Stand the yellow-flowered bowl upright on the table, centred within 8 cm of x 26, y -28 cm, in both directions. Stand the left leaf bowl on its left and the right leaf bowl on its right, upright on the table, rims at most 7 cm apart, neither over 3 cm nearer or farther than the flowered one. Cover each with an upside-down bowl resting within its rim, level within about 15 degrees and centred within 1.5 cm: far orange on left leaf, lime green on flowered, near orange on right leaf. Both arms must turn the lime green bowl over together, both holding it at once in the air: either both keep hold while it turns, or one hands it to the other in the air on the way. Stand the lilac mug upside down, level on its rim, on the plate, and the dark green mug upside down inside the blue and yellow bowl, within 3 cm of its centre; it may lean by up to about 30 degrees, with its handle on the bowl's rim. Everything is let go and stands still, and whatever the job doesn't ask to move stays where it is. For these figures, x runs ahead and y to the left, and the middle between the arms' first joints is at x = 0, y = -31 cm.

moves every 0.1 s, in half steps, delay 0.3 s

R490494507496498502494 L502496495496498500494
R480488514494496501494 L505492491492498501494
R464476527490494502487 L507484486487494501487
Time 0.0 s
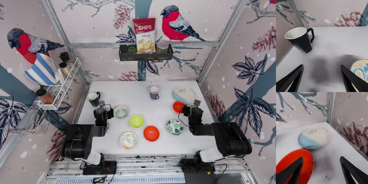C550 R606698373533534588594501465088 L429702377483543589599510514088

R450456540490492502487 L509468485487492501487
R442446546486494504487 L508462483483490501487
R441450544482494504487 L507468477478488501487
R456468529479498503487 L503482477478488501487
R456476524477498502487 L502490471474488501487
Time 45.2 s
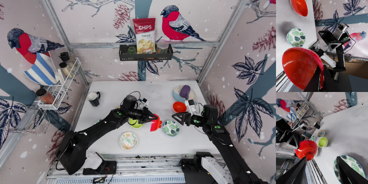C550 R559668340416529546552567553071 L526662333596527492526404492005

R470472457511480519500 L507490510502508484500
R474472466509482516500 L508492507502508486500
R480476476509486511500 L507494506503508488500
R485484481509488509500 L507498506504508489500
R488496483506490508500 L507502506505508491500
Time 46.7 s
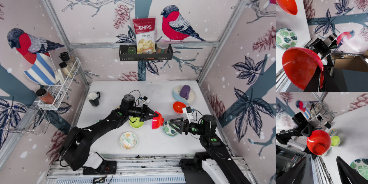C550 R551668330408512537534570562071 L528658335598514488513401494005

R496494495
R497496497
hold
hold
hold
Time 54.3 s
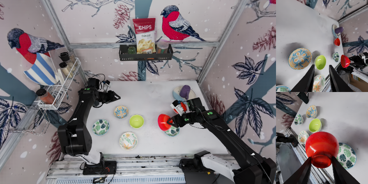C550 R554675336436573524571544555046 L461668375567564537573435479032

R514516487484496470500 L413568531484488538500
R514514487485496476500 L427566518482490532500
R515516484484498474500 L427568513480492533500
R519518483483498472500 L421568516479492536500
R517518484483498468500 L410570523480490538500
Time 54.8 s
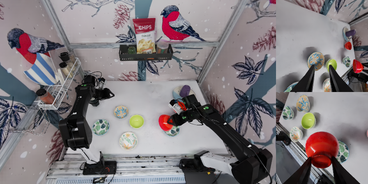C550 R556676338449584521577533554046 L448671384553573543584449482032

R517514484484498474500 L426568511479490531500
R519516483483500472500 L425570510477490532500
R520516482482500471500 L422570513476490535500
R520518482481500467500 L410570523478490538500
R520516480481502473500 L423568509476490530500
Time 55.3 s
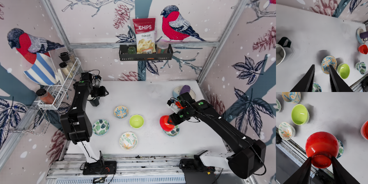C550 R558678339463591517581523554046 L436675391538581545593465486032

R524520480482502471500 L423570504476490530500
R526520480481504467500 L425568505477490532500
R526522480480502465500 L423566510477490532500
R523516479483504472500 L439564501477492526500
R524520476485504476500 L443564495477492521500
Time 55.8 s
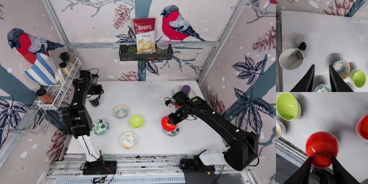C550 R560680340478597512583512555046 L423678399521586546598481490032

R523520474485504476500 L449562490476492520500
R521524478483504477500 L450558492478492519500
R520526476481504478500 L454560490477492517500
R520516476485504482500 L464560483477494513500
R517514475488504488500 L473556479478494510500
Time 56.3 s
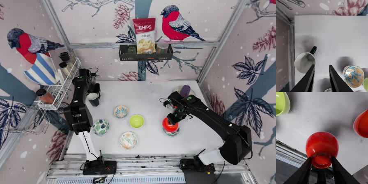C550 R561683341491599509584503555046 L415679404509588546600494492032

R514514474489504490500 L479554477479494507500
R514520474487504491500 L483552477478494505500
R514526472487502491500 L483552477478494505500
R515532471485502491500 L483552477480494505500
R515530469485502491500 L486546480481496502500
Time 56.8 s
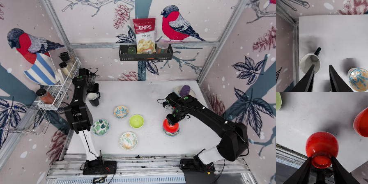C550 R561685342496600508584499554046 L412680405504589546600499493032

R514522472485502491500 L492534482486498502500
R514518472486502493500 L496522486489498500500
R514516472485502491500 L500510491
R515516469485502491500 L503504497
R516516468485502491500
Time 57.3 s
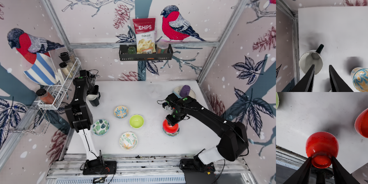C550 R561687342496600508584499554046 L409686403501592539600500496032

R515514471486502493500
R512508477489502494500
R506504484494502496500
R502500490
R500500496
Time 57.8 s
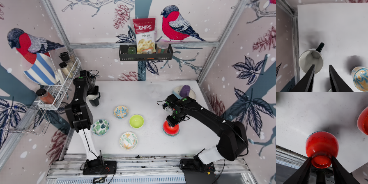C550 R562688340498600505584499554046 L409686402501593537600501496032

hold
hold
hold
R496502506499500503500 L502516504
R494504511496500506500 L502532505
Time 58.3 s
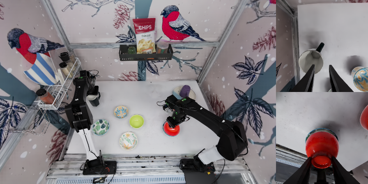C550 R563689338499600502585499553046 L409686402501593537600501496032

R494504511496500506500 L502552510501502497500
R494502511 L501560517
R494500511 L502550523506502499500
R492502510502498505500 L503538525508502499500
R492504510 L500514524511502500500
R493506510 L501498522511500500500
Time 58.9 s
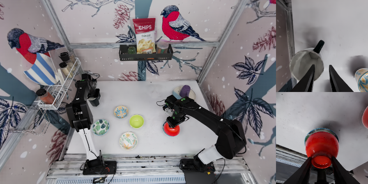C550 R563690338500600500585500552046 L409696401502594534600499496032

R494508507 L501492517509500500494
R496510506 L502492514508500499494
R497510503 L502492510506500499487
R496510502 L504494509506500499487
R496510502 L503494507504500498488
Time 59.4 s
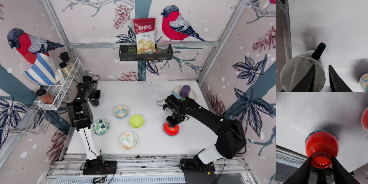C550 R562690339499600501585501552046 L409700403502594535600500496029

R496510502 L504494505504500498491
R498508501 L503474503502500499492
R498506501 L502458499502500499494
R498506501 L518438492502500490495
R496506502 L531416490507498481495
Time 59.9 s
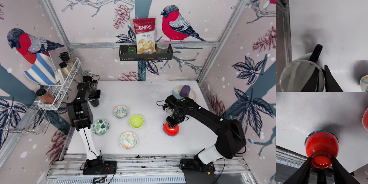C550 R563691339499600501585501552046 L409700404502593537600499496010

R498506501 L547404488513496470504
R498504501 L560390482518494461500
R498504501 L551392486519494469500
R498504501498498501524 L555382482524494465500
R498504501498498501524 L562384477523494459500
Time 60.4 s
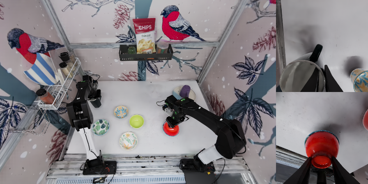C550 R562691339498600501585501553046 L414698401512594533599488498010

R500502500500500500515 L553406481519496465500
L558404483520494462500
L563400480522494457500
R502496499 L552408483522496466500
R502496499 L557396485527496462500
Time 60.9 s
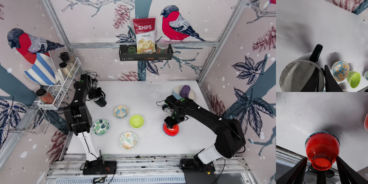C550 R562692340497600501584502554069 L424689397529588538595468502010

R502496499 L565390488529494456500
R503476501 L577388481530494449500
R503456501 L585382479530494445500
R490442511501506513500 L588380480533494441500
R477438521504510524500 L590378481535494441500
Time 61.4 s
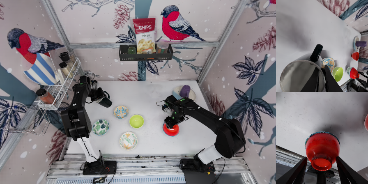C550 R562692340497600501584502554069 L434683391547578542583445509010

R466444526504514538500 L587380483535494441500
R456448529503518547500 L586378486536494440500
R447448533506518552519 L578380489538496443500
R439444541510520557519 L572380489537496446500
R435442545511520559510 L567380492539498450500
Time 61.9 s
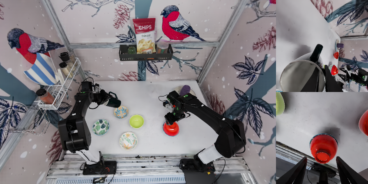C550 R560686343488599501586510549069 L450676383564557552560421513010

R434440547512520560500 L562380492540498451500
R433438550513520562500 L560380488540498453500
R433438550513518562500 L557380485541498455500
R432440548511516563500 L556376483542496457500
R432440548509514564500 L554372482544494456500
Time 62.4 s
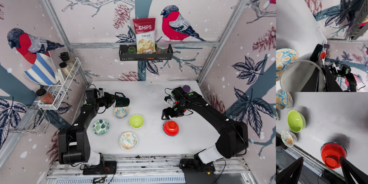C550 R553682348460592506586535538088 L464671379573534560533406514010

R433438550510512566500 L550372484544490456500
R432432553510510566500 L544372485544486456500
R430428554511508568500 L535372486543486459500
R429424556511506568500 L527372486544484462500
R431426557510502566500 L509378491544486471500
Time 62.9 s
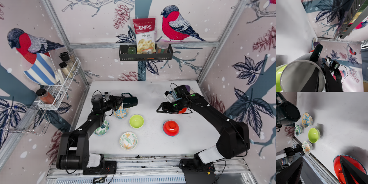C550 R543677355434574514574561529088 L477667375577514562508401512010

R434428558509498564500 L496388495541488479500
R438434557508496562500 L487398499538488487500
R443438550508494558500 L487408499535490491500
R447436544509492553500 L488414497533492491500
R450432540511492550500 L489416496534492493500
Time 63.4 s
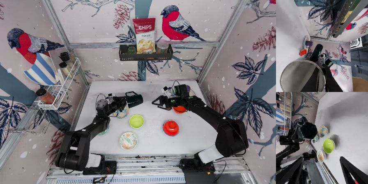C550 R532671364413546519550583526088 L484662373575499566492401508010

R457436535512492547500 L491420495532494494500
R460442527512492541500 L493434494527496497500
R466450517512492532500 L497454497519498498500
R471452513512492527500 L498474501511500500500
R475456509512494526500 L500486504
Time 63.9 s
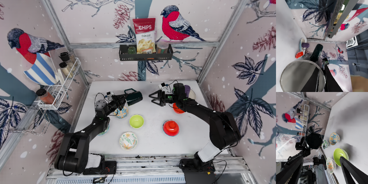C550 R524667372404521520526593525088 L483656373573492568490401499010

R477464508511494524500 L500490504
R478470505511494519500 L502496504
R480472505510494517500
R480472505510496517500 L501506502
R482474504509496516500 L501508502
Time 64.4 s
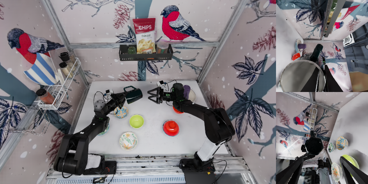C550 R519663376402507519512596526088 L483651373573486567489401492010

R486476502510496513500 L501508502
R489478500511498510500 L501508502
R491480500510498508500 L501508502
R491482500510498507500 L500508500
R491488500509498505500 L500506500
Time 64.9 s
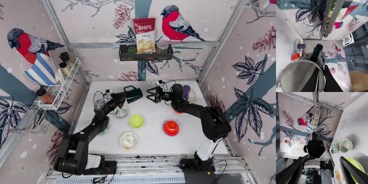C550 R517661377402501518506596526088 L483650373573486567489401492010

R493490499508498503500 L500506500
R496490500505498502500 L501506502
R498490501 L501506502
R498492501 L501506502
R498494501 L501506502
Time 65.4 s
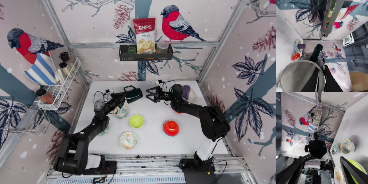C550 R516660377401498517503596529088 L483650373573486567489401491010

R498496501 L500506500
L500504500
hold
hold
hold
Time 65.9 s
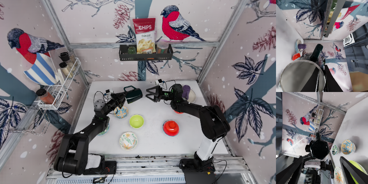C550 R516659377401497516502595530088 L483651373573487567489401492010

hold
R488500497
R474500496
R458498495497502499500
R453500497497504499500
R459502506496508500500
R468504512497510499500
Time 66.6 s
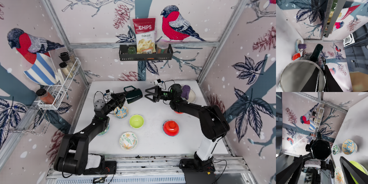C550 R513658376401497514501595531088 L483651373573487567489401493010

R475504518497512499500
R480504520497510499500
R483502516497510499500
R487502515497508499500
R487504515497508499500
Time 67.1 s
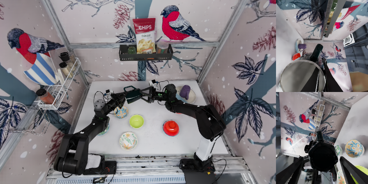C550 R505658374401497513501595530088 L483651373573487567489401493010

R487502515497506499500
R487504515497506499500
R492504512497506499500
R496504511497506499500
R500504511497508499494
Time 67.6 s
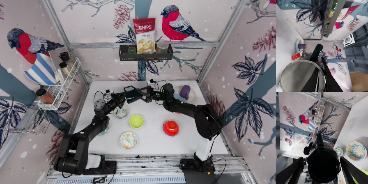C550 R501658375401497514501595530088 L483651373573487567489401493010

R500504511499506498494
R501504508499506498487
R501504508499506498487
R501502508500506500487
R502502504500504500487
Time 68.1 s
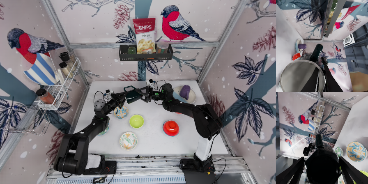C550 R500658375401497515502596529080 L483651373573487567489401493010

R501500502502502499487
R501500502502502499494
R501500502502502499494
R501500502502502499494
R501500502502502499504
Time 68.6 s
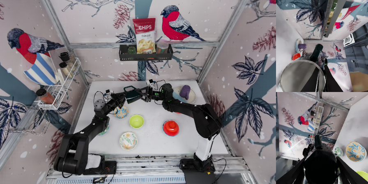C550 R500658376401498516503596528068 L483651373573487567489401493010

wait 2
L500500500500500500523
L500500500500500500523
L500502500499500498514
R502488499 L502508499
R502488499 L502508499
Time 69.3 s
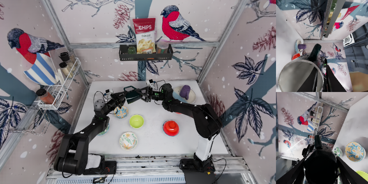C550 R500659376401499517504596528068 L483650374572486567489401491025

R502488499 L502506499
R501490497 L484510490
R501490497 L466514478
R515488504 L447518460496500506500
R529488507 L438522449495502513500
R520494504510496493500 L448526447491506524500
R508500499516496486500 L463540451485508531500
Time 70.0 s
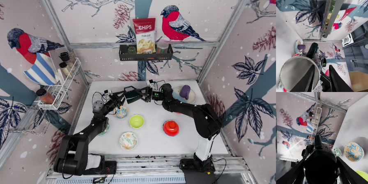C550 R500660377402500518505596528068 L479650372571485568488401490032

R483508488523496474500 L477556458478510534500
R468504482529494467500 L484562464476510535500
R456498480536494464500 L483558468476510535500
R454496481540496462500 L483550468478508534500
R457502482539498460500 L483548466480508533500
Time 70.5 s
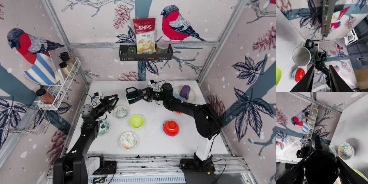C550 R503664379402506521512595530068 L468648364572490569500401486032

R458508484538498459500 L484548464480508533500
R458512486538498457500 L484552464480510533500
R457516488536498458500 L481552463480510533500
R456524491535500456500 L481554463481512535500
R457534493532500455500 L480554461479514536500
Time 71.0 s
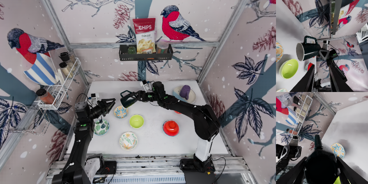C550 R493667377407528524537578550068 L462653358573511568523403492032

R457534493532500455500 L479558463479518536500
R458530495531502457500 L478564466476520535500
R459522497534502458500 L476572467476524535500
R459518497534502458500 L475574469476526535500
R460518498535502460500 L471578476475530537500
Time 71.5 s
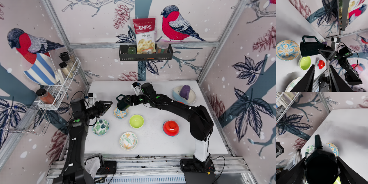C550 R486672375417546531554555564068 L456656355570529565543410494032

R462520499531502462500 L471576480475532537500
R477512502523502472500 L481562478480526529500
R485512505517502479500 L484554474480524524500
R490510507513502485500 L486546473483522521500
R486506508513502490500 L485540481482520519500
